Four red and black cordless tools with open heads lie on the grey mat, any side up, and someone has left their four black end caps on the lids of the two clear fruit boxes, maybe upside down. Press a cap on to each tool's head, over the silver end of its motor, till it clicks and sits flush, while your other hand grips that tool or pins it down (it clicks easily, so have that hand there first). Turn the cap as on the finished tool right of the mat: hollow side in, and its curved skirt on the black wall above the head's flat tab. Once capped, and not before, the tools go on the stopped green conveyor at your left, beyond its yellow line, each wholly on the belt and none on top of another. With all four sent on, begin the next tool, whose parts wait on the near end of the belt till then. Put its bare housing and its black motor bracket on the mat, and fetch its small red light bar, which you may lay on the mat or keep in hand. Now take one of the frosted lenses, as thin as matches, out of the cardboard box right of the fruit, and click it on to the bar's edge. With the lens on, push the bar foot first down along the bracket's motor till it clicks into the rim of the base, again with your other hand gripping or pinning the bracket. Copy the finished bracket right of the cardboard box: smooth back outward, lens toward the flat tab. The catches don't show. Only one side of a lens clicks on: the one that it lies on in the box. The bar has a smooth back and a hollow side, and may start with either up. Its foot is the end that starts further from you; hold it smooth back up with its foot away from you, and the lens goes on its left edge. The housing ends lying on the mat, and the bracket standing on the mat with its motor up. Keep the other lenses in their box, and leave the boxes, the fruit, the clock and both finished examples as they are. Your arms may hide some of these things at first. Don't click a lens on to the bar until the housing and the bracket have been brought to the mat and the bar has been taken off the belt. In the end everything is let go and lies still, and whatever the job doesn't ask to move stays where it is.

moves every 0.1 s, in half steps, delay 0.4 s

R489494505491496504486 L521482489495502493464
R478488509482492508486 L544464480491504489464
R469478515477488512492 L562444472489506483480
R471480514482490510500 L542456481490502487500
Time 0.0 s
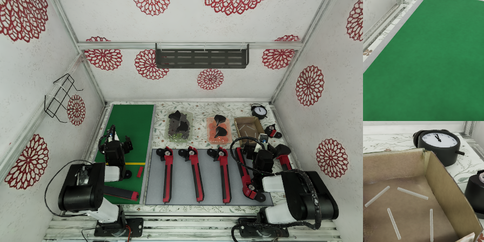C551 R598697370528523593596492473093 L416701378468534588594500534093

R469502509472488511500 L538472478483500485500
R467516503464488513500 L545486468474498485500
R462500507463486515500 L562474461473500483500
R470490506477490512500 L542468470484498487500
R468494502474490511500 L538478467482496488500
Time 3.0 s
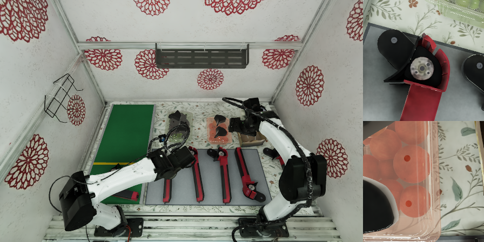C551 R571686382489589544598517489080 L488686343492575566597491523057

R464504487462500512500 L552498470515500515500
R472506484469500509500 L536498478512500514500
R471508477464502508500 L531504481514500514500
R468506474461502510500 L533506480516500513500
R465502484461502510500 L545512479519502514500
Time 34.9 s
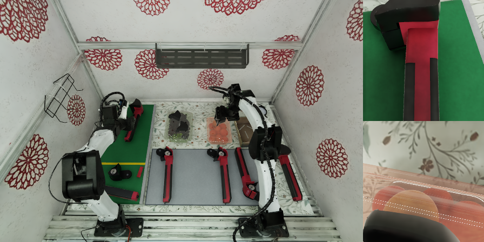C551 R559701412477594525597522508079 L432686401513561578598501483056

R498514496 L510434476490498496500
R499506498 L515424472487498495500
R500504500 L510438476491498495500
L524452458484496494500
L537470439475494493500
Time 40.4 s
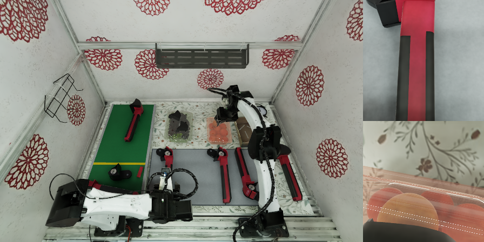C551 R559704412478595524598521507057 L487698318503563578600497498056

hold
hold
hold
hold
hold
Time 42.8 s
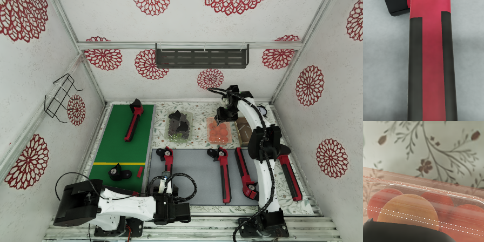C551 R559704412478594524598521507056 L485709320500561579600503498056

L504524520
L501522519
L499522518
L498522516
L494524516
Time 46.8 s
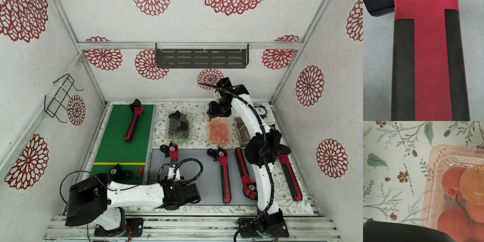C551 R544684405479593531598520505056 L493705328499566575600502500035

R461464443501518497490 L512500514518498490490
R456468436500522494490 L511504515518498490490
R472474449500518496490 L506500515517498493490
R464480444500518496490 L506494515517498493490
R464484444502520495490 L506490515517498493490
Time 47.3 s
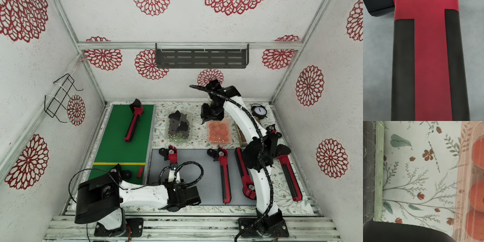C551 R535681396484594531598518496056 L493712328496567574600504502035

R457484438501522493490 L506494515517498493490
R471484451502518495490 L504492514517498495490
R468492448502518495490 L501492513516498496490
R470500449504520494490 L504490514515498494490
R464508444503522492490 L501494513516498496490
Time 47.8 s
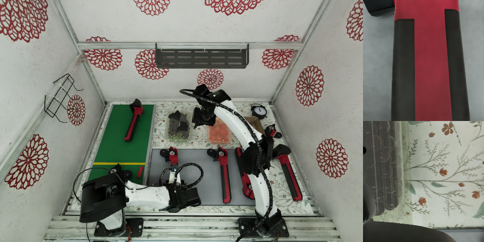C551 R524680388489594532598516488056 L493716328497567574600503502035

R473500457504518494490 L501494513514498496490
R467502457507516495490 L500492511514498496490
R470514458506518493490 L500492511512500497490
R466528455504520490490 L500490511512500497490
R477524466505516491490 L500490511512500497490
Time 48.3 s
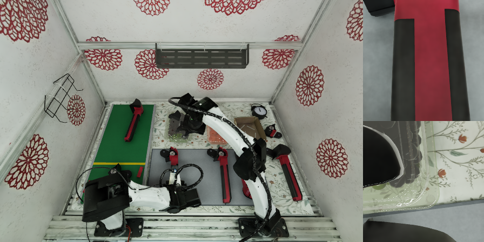C551 R513682378494595532597513480056 L494718328497566575600502502035

R470536465504516490490 L499490509510500498490
R468550465504518488490 L499490509510500498490
R466558464505518485490 L499488509509500501490
R475550471505514487490 L499488507509498501490
R479538474506512489490 L499488507506498500490
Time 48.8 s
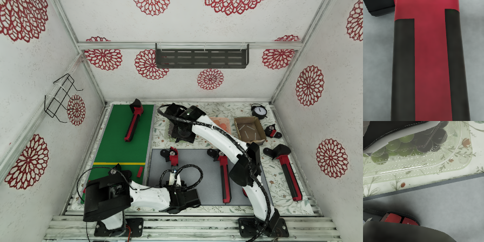C551 R503683368497593535596513475056 L494718329498565576600501502035

R486526482508514492490 L500490504
R489528485507512491490 L502494504
R491530489507512491490 L503494501
R492526490507508491490 L503496501
R492518490507506491490 L503496501
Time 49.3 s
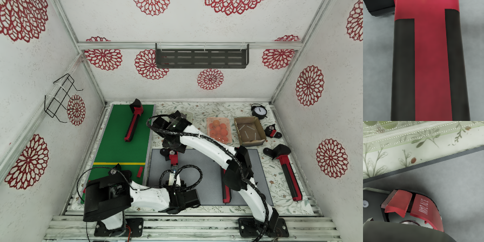C551 R494690361502593537595510470056 L494717329498563578600501502035

R493512494508506492490 L503496501
R498512494506506493490 L502496499
R501514493505506491490 L504496498
R501516493505506491490 L502496499
R502514495504504490490 L503496501
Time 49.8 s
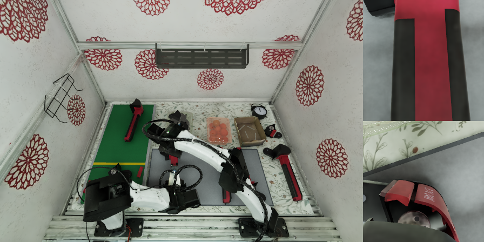C551 R491694358505592539594509466056 L493717330497562579600501503035

R506512498504502490490
R509508501502502490490 L502496499
R513506501502502490490 L504498498
R513506501502502490490 L502498499
R515508500502502490490 L503498501
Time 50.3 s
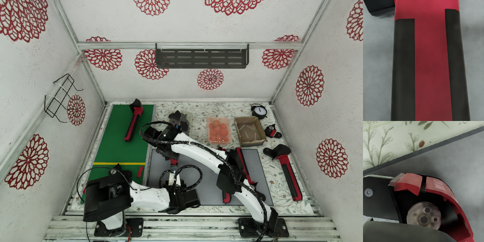C551 R488696357505591540593510464056 L493717330497562579600501503035

R514508498502502490490
R510508498501500493490
R507508497
R506508498
R506508498
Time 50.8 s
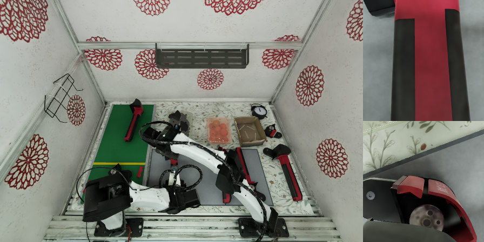C551 R488696358506591541593510464056 L493717330498562579600501503035

R504506498
R504504498
hold
hold
R496494502
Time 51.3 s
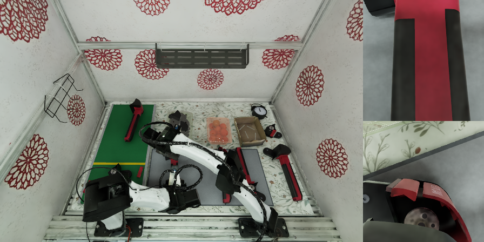C551 R489696357509590542593508463056 L494717330498562579600501503035

R496494502
R496494502
R496494502
R496494502
R496494502
R496494502
R496494502
R496494502
R496494502
R499498507 L502508499
R501500513497500503490 L502516499
R502504516 L502522499
R501504513 L500522500
R502514510 L496524500
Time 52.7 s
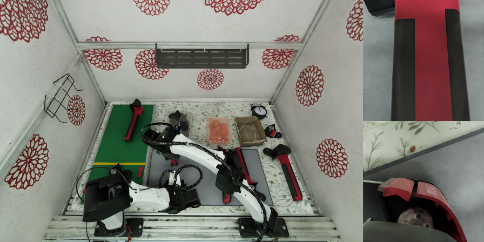C551 R490697357510590542593507464056 L494717330498562579600500503035

R500524506 L493522499
R499532503 L490522498
R501532502 L490522498498500505490
R504530500494500496490 L490522498499500507490
R504524500495500498490 L488520498498500505490
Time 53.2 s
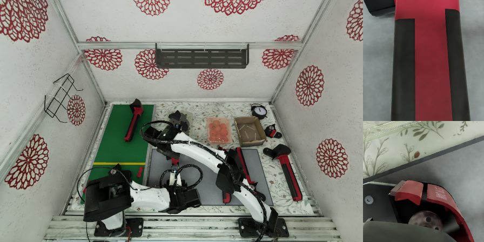C551 R490696359508590542593508464056 L495717330499561579600498503035

R506524500495500498490 L490514498
R506524500494500496490 L492508497
R508522499494500496490
R506516500
R506516498
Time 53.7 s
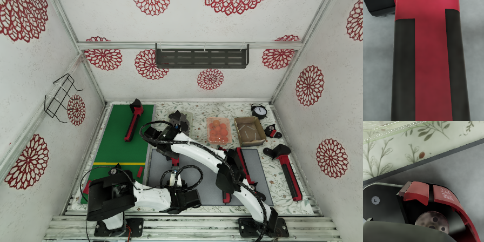C551 R489697359507590542593509465056 L495719330499562579600499503035

R503514497
R501510497
R499506498
hold
hold
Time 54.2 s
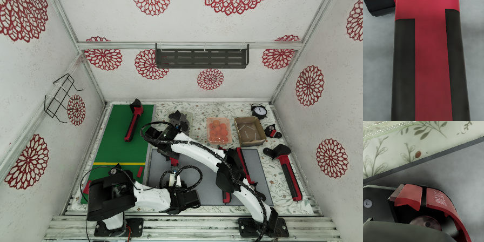C551 R490699359508591541593508464056 L494719330498562579600500503035

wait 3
R498508501
R498518501
R498528501
R498530501498500501490
R496532495494500502490
R495526493494500502490
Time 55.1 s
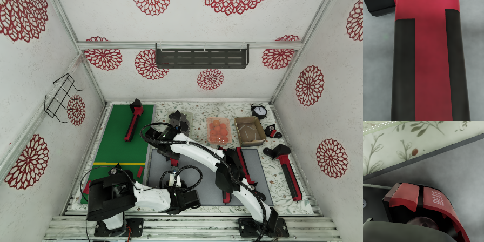C551 R490701359509591540593506464056 L494719330498562579600500503035

R498528490491500499490
R496522491494500500490
R500528489491500499490
R500534489490500498490
R503540486488500496490
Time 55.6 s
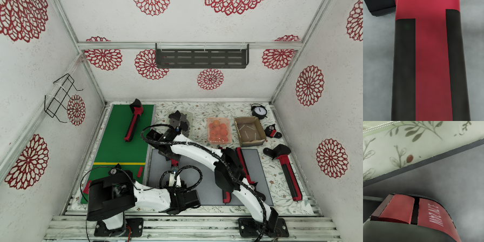C551 R491705361510591540593506464056 L494719330498561579600499503035

R502544484488500496490
R502542484488500496490
R502542484488500496490
R502542484488500496490
R502542484488500496490
R502542484488500496490
R502542484488500496490
R502542484488500496490
R502542484487500495490
R500518494495500498514
R496496502501500502514
R494496500502500504513
R494492502
R491452484496500506500
R491412467490500508500
R491404467480498519500
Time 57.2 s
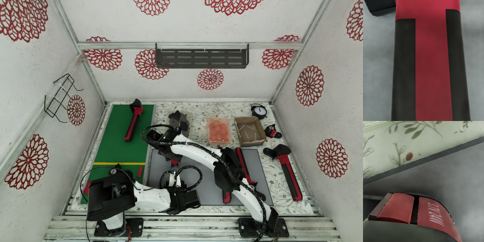C551 R491706361510591540593505464069 L494719330498561579600499503035

R500424470469496524500
R506456474459492528500
R509462481457492531500
R506464489469494526500
R498462486482494520500
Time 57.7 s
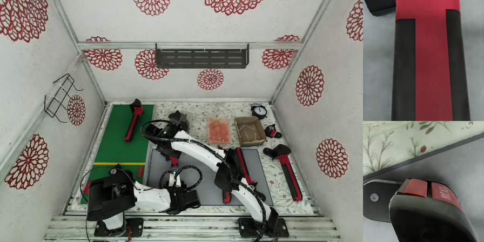C551 R488696359503593536593510465069 L494719330498561579600499503035

R492466482493494514500
R490466480498494512500
R492466486501494508500
R495464487503496507500
R494462492503496507500
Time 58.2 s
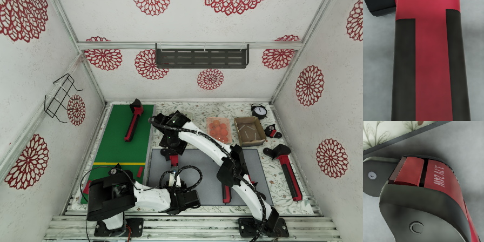C551 R490695359492598517591514462069 L494719330498561579600499503035

R496466495505498507500
R500478500
R501492502
hold
R501508502
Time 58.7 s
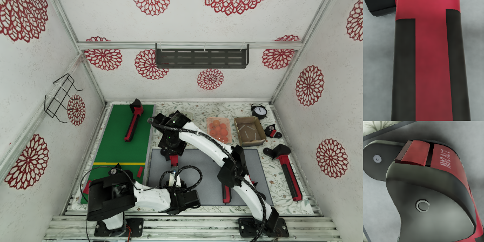C551 R489692357489598515592516464069 L494719330498561579600499503035

R501508502
R501508502
R501508502
R501508502
R503508501
R501508502
R501508502
R503506501
R501506502
R501506502
R501506502
R501506502
R500506500
R524508486506498493489
R552508470512496488489
R569498458521494487493 L502500499
R561464464531492496500
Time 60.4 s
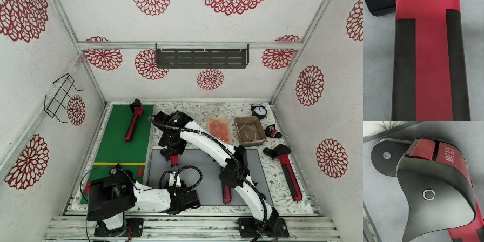C551 R489689356487598517592518465069 L494719330498561579600499503035

R553450476540492503500
R554464480539492499500
R562482477537492495500
R564488476536492494500
R564488476537492495500
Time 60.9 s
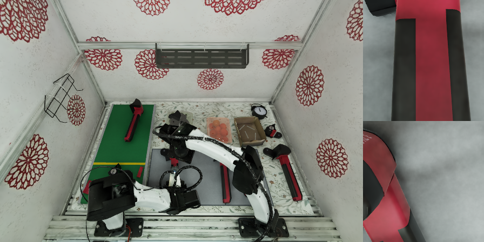C551 R502696347500598519595506468058 L494719330498561579600500503035

R564482476538492497500
R564482476539492499500
R565484475538492497500
R567488474539492499500
R567488474539492499500
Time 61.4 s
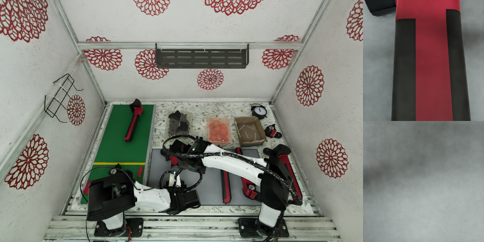C551 R517697338507593536597502476058 L494719330498561579600500503035

R567490472539492499500
R567488472539492501500 L502482499
R568490472539492501500 L500466500
R573492472538494502500 L503452501
R573492472538494504500 L492428508497498499490
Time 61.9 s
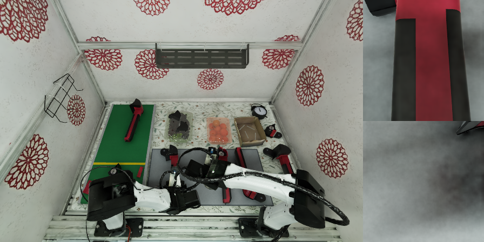C551 R533698329508584553599500485058 L494719330498562579600500503035

R575494471539494505500 L484408518497496499490
R576496469538496504500 L475392528500494500490
R556494483528500504500 L460386545502492504490
R537492500519506503500 L451388553500492506490
R524490510512510504500 L443390556497492508490
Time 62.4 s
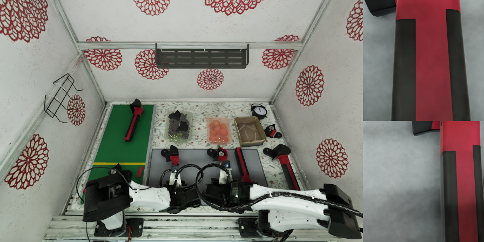C551 R546699320503572569600499496058 L494717328498567574600502501035

R516492508510508502500 L457412542503494507490
R516496506507506501500 L459414541502498506490
R513496505504506500500 L454412545502498506490
R510498504 L445400555499496503490
R505498502 L458406550508496499490
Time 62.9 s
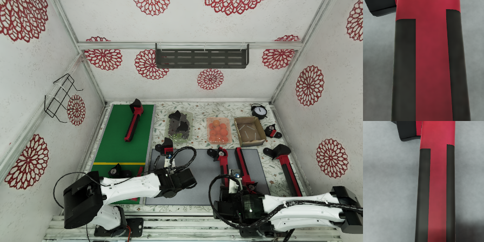C551 R552698317499563578600502500058 L487703334494576565600504506035

R504498500 L459406547507500497490
R503500501 L453410548506502498490
L446400557503500497490
L458408550511498495490
L459408547513502495490
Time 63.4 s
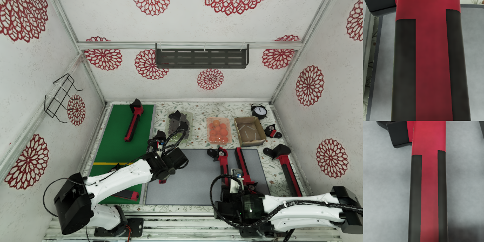C551 R554698317501561579600502497058 L480694340490583556600508506035

L455410547511504495490
L444400558510504492490
L455408553517502493490
L457416553517504495490
L452424552516508496490
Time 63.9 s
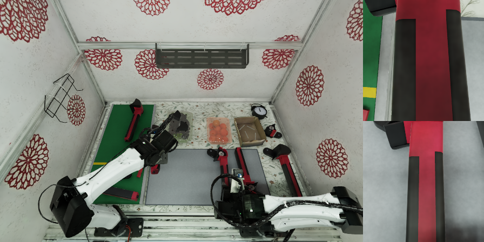C551 R554698317501561579600502497058 L472686346492588547600507505035

L442416563516506491490
L453424559519504494490
L458430561522508495490
L454436562522510495490
L442432574523510493490
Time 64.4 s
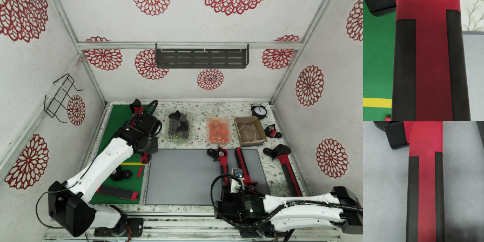C551 R554698317501561579600502497058 L462677353497591542600502503035

L429430584529508492490
L432432587534512494490
L436436587536516494490
L437442593542516496490
L436444600546516496490
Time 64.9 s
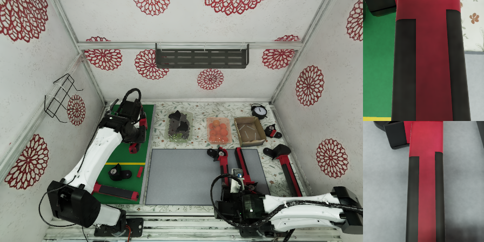C551 R554698317501561579600502497058 L451672362503591541600496501035

L436446602549516499490
L436452602550516501490
L437456604554516504490
L435460605554516506490
L434468603554514506490
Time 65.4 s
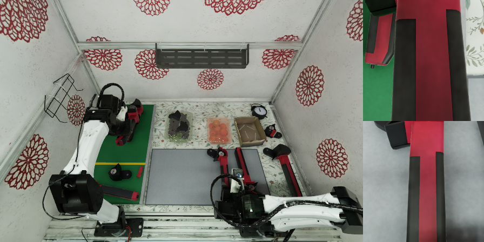C551 R554698317501561579600502497058 L437673372511590543599489496035

L435480599551514507490
L435486594550514510490
L436488591550514512490
L436486591553512513490
L434482592553512513490
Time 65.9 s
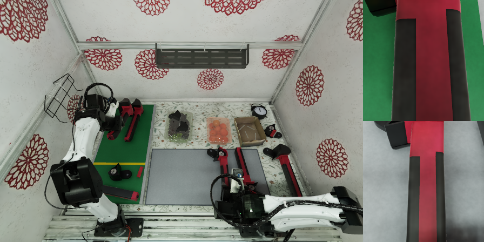C551 R554698317501561579600502497058 L425678384517583553598487489035

L436486591554512515490
L436488591554512515490
L438490586553510517490
L450498577550510516490
L459502569547508515490
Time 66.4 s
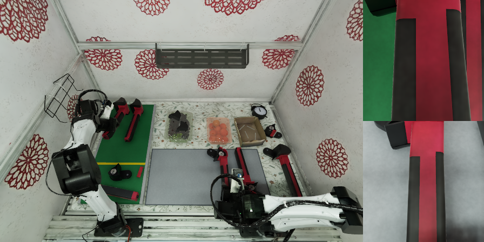C551 R554698317501561579600502497058 L414689394520578560598488482035

L467500561543508515490
L472480557540506514490
L476470551540504514490
L479466543538502513490
L483472537533502512490
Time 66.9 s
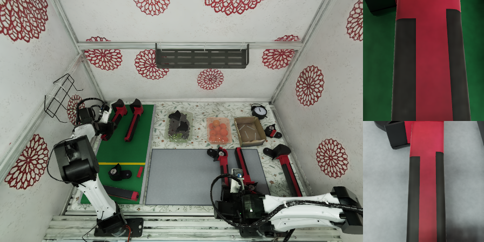C551 R554698317501561579600502497058 L406704401521572566597492477035

L482474536530500509490
L483476533527500508490
L485480528523500508490
L487482525520500507490
L488486522520498507490
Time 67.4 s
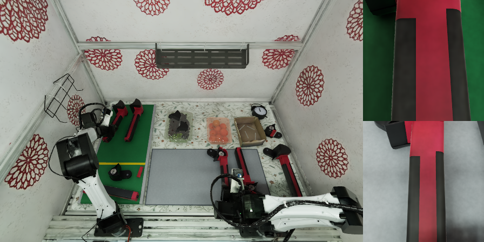C551 R554698317501561579600502497058 L405709404521568570597496475035

L489490520518498506490
L488492518516498506490
L488490518513498505490
L489488515512498504490
L490488513510496504490
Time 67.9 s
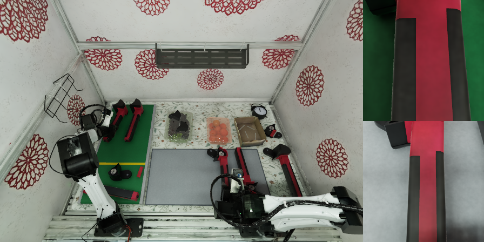C551 R554698317501561579600502497058 L404711406521565573596498474035

L490486513510496504490
L489486511510496504490
L489486511510496504490
L489486511510496504490
L491486510508496503490
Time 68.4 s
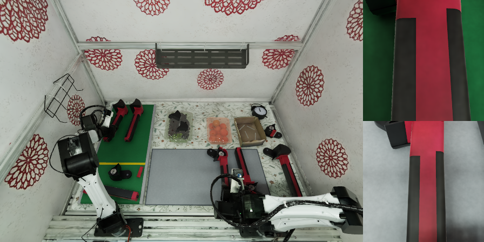C551 R554698317501561579600502497058 L404712407521564574596499473035

L491484510508498503490
L491484510506498504490
L491484510506498504490
L493484509506498504490
L495484509505500502490
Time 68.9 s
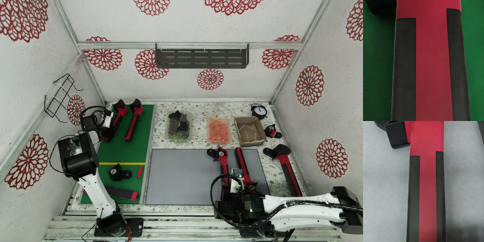C551 R554698317501561579600502497058 L404712407521562575596500474035

L497484508
L500486506
L500486506
L500486504
L500486504
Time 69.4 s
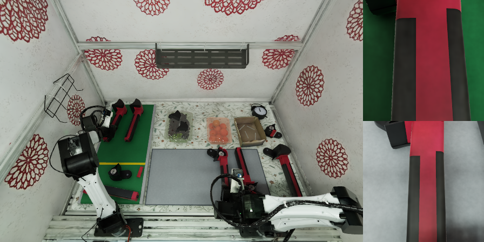C551 R554698317501561579600502497058 L403712407519562576597501475035

L500488504
L500488504
L500488504
L500488504
L500490504
L501492502
L501496502
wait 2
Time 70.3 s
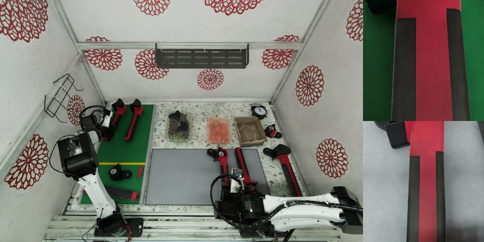C551 R554698317501561579600502497058 L403711408519561577597501475035

L500502500
R498500501 L502510499
L502510499500500500514
L502510499499500498514
L503512497497500499513
L503526486490498498500
L505542476483496496500
L506548474481496495500
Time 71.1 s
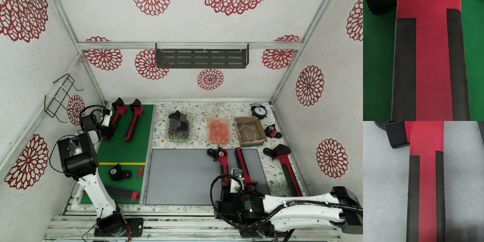C551 R554698317501561579600502497058 L402709409519559578597503474041

L506548474481496495500
L505546474481496495500
R500528504 L502530462483496496500
R499558509 L498510453486498497500
R500578511498502501500 L493486451491498499500
